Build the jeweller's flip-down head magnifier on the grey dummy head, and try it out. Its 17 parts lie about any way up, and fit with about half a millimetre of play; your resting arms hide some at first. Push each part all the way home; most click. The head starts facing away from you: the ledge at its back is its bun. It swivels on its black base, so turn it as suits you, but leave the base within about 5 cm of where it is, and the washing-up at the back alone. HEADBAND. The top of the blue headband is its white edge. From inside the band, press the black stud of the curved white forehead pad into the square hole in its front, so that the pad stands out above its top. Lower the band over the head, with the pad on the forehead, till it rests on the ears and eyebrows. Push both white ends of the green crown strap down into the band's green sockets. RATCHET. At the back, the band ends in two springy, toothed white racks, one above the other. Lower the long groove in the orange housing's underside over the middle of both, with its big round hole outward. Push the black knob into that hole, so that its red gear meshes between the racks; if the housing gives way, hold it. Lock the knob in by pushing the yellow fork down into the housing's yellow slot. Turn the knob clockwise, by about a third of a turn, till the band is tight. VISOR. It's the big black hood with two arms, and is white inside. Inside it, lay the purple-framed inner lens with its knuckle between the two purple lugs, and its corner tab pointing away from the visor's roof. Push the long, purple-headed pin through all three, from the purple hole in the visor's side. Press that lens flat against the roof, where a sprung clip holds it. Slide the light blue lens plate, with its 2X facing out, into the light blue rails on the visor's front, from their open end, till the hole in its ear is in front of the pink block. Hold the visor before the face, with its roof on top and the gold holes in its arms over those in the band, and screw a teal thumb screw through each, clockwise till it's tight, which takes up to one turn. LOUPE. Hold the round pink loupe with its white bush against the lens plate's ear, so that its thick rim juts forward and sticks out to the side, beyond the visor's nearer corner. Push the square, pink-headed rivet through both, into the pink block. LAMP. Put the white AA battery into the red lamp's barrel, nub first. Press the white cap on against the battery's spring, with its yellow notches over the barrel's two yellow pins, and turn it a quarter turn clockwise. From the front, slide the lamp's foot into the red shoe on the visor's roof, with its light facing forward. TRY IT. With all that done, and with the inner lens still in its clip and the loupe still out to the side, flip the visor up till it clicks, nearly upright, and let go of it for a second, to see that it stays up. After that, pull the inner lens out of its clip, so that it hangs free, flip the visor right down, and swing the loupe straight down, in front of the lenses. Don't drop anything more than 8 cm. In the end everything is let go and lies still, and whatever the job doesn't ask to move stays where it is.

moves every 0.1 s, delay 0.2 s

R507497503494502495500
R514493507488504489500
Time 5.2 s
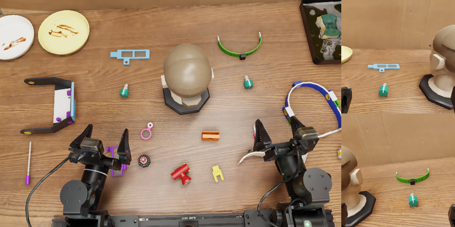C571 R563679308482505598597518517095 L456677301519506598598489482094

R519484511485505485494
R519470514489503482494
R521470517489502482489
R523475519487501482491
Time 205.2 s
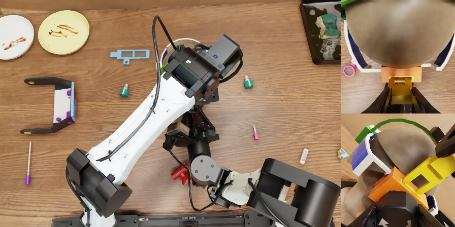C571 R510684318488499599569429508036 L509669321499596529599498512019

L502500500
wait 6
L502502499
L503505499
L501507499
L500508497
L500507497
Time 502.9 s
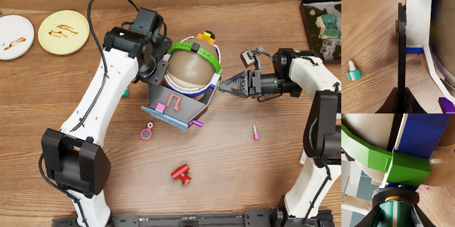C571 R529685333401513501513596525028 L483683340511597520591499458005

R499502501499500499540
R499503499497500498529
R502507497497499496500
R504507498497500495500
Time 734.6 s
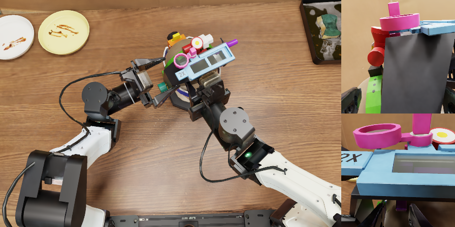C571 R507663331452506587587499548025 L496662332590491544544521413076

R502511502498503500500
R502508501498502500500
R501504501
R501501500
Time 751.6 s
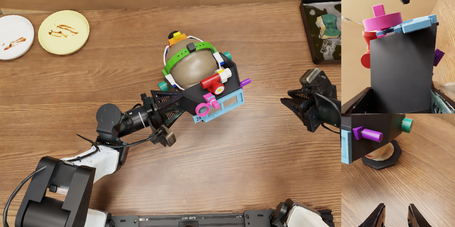C571 R567670320440558556569501573023 L503675318593498538514595473052

L501522497526497513490
L500520499524497512490
L500516500519497510490
L500513500516497508490
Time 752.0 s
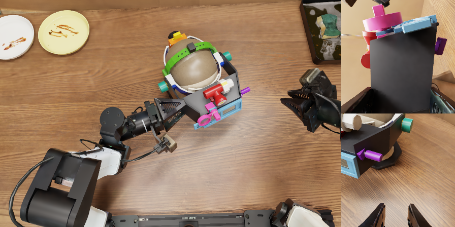C571 R567670320440558556569501573023 L504681316593500537501600497052

L499511501514497507490
L499511501513497506490
L499510501512497506490
L499510502512497506490
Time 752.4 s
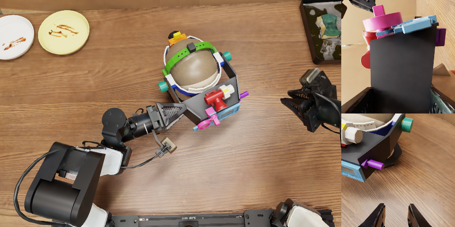C571 R567670320440558556569501573023 L504684316593502537493599512052

L499510502512497506490
L499507502509496505490
L499504501506497503490
L499504501505497503490
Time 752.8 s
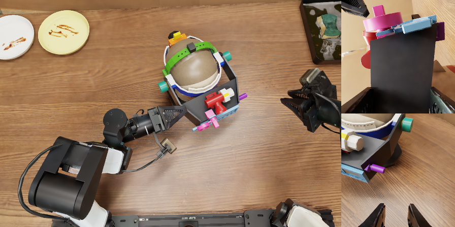C571 R567670320440558556569501573023 L504687316593502537489597523052

L499504501505496503490
L499504501505496503490
L499504501505496503490
L499504501505497503490
L499504501505497503490
L499504501505496503526
L499504501505496503526
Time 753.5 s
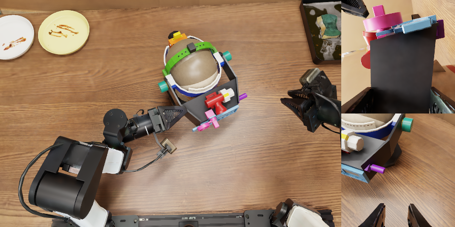C571 R567670320440558556569501573023 L504687316593502537488597523052

L499505499502498502515
L501506494
L502506492497503500500
L502506492496503500500
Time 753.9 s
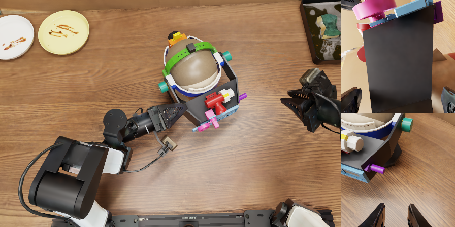C571 R567670320440558556569501573023 L503686319591502542484594530076

L495506491496502500500
L489506490496502500500
L490503492497502500500
L489499493
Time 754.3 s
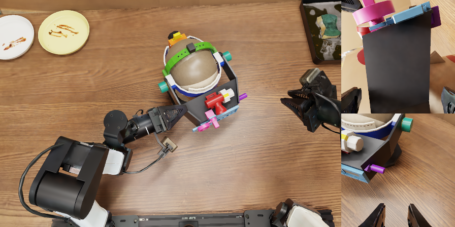C571 R567670320440558556569501573023 L503687318591502542484594530076

L488497493
L487498493
L488498493
L488498493
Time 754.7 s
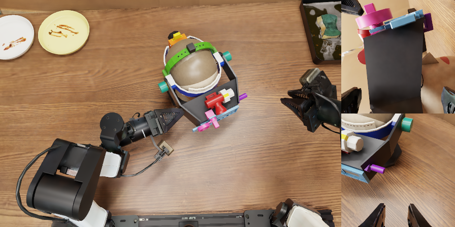C571 R567670320440558556569501573023 L501688316591503541484595528076

L488497493
L489498493
L492498494
L494499496
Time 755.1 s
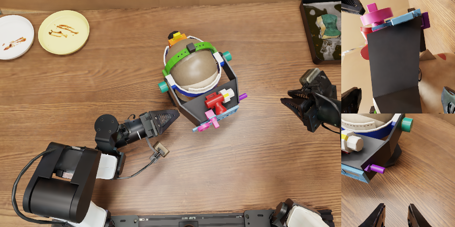C571 R567670320440558556569501573023 L498688315591503541484595527076

L496498497
L496498497
L496498497
L496498498
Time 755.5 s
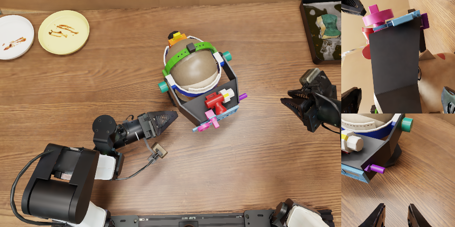C571 R567670320440558556569501573023 L497688314591503541484595528076

L497499498
L499500498
hold
hold
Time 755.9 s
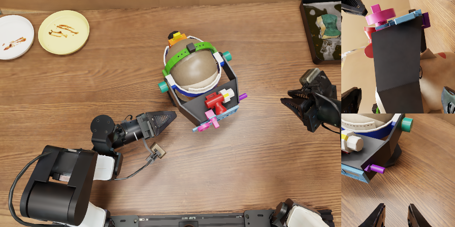C571 R567670320440558556569501573023 L496687314592503540485595528076

hold
hold
R491491492500502504500 L493499505495498499500
R481482485500505507500 L486498510491496499500
R473475478500508510500 L483495514490495498500
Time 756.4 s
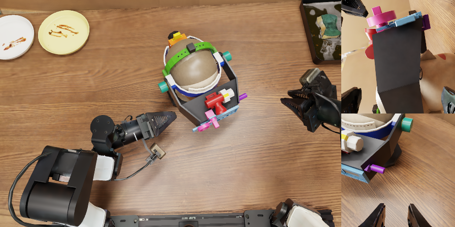C571 R567670319441558556569501572023 L496688313592503540485595527076

R465489473494508516506 L484490520489494497500
R462507472486508521506 L485487526486493496500
R469517478483506520500 L488485525490494496500
R471524480480506520505 L486482526489493496500
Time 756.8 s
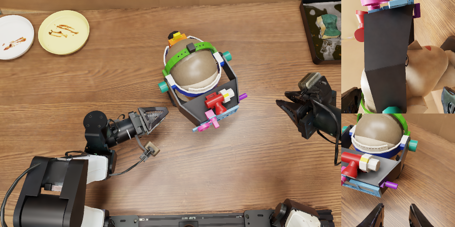C571 R559660314441550563573500569027 L490689316589510545484598510076

R470529481479505520505 L483484527485491495500
R477528484481505515500 L487483523491493496500
R479532485479505515505 L486482523490492496500
R478536486477505514505 L482485523485490496500
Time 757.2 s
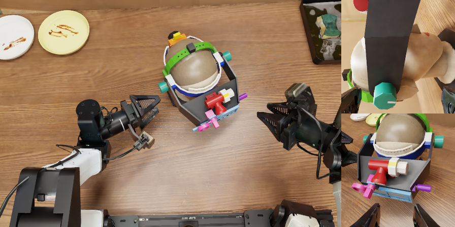C571 R549664308434547558573521566032 L485687322586515549488599492076

R483534487479504511500 L485484521490491497500
R483536487478506511500 L483481522492490496500
R481539486478506512500 L480484521487489495500
R485535487480505509500 L483486518490491496500
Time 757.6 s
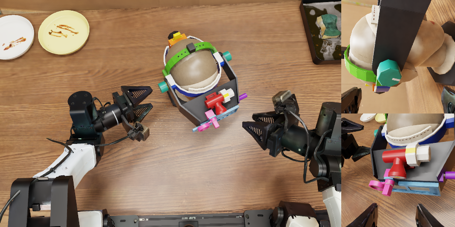C571 R542671304429547552570540560037 L480685326583520552493597475076

R486538486477506510508 L482481518490490496500
R483539487477507510508 L480482517487489495500
R480545484473508512508 L476479517485487494500
R482546484471510513505 L474478516484486494500
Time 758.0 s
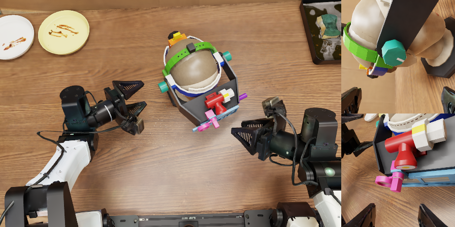C571 R536678301425546547566555552042 L475684328579525556500591458076

R485541486471512513506 L474478513484486494500
R486537488471513514500 L474478512484486494500
R488528493474515515500 L475479509485486493500
R490523496475516516500 L475479507485486493500
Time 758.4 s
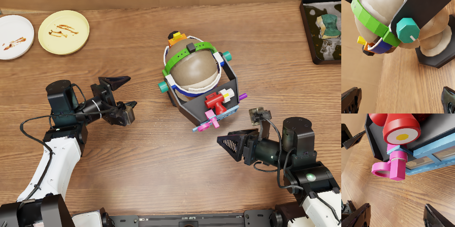C571 R529688297421545541559572536051 L467681329573534559513578439076

R494514500477517518500 L476480504484485493500
R497507503479517519500 L476480503485485493500
R500497507482517520500 L477480501485485493500
R501492509485516521500 L477481500485485492500
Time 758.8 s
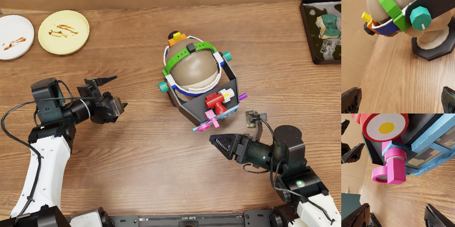C571 R524688298418535545547587518052 L460679327568541561529560426076

R503500506487512514500 L478481498485485492500
R504512501487508507500 L479481496485485492500
R504518498489505502500 L480481494485486493500
R503517498493503500500 L481482493486486493500
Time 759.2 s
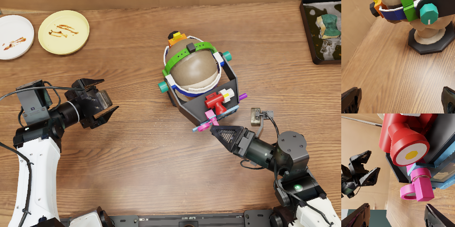C571 R523681301418522552530595506052 L454676323563548561547539421076

R503517498495502499500 L483483493488486493500
R503518498495502498500 L485485494489487494500
R502514498496502498500 L488486496491489495500
R501509499 L491487501496493498500
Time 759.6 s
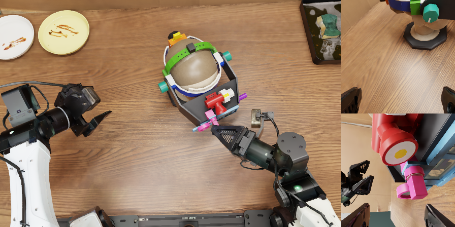C571 R523683300418523553528596501052 L449674318560554559561518423076

R501505500 L492488501497494499500
R500502500 L492489500497494499500
L492489500496494499500
L492488500496494499500
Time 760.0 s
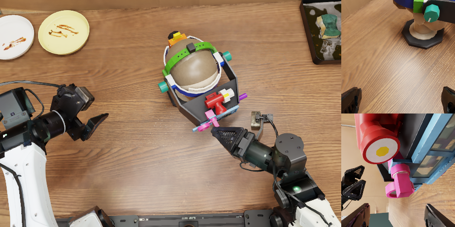C571 R524685300420526554529596498052 L448673315558556559567507426076

L492488500497494499500
L492489501498495499500
L494489503500497500500
L495490505
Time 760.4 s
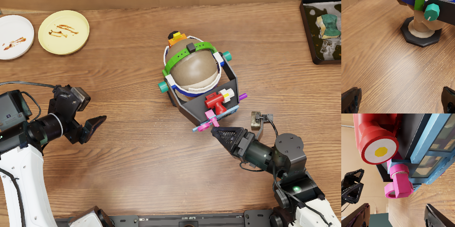C571 R524685300420526554530596498052 L446672313557558558572499430076

L496490506502499502500
L496490506502499502500
L496490506502499502500
L496491506503499502500
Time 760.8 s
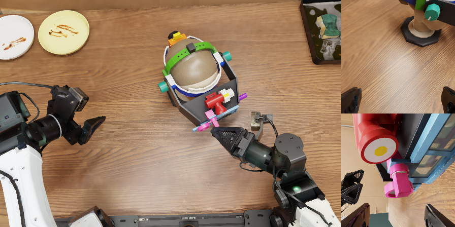C571 R524685300420526554530596498052 L446672312557559558573497431076

L497494504
L498497503
L498497503
L499498502
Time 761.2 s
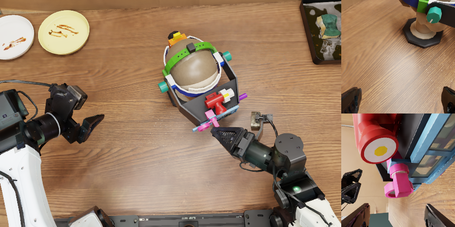C571 R524685300420526554530596498052 L445670313556559559573498432076

hold
hold
hold
hold
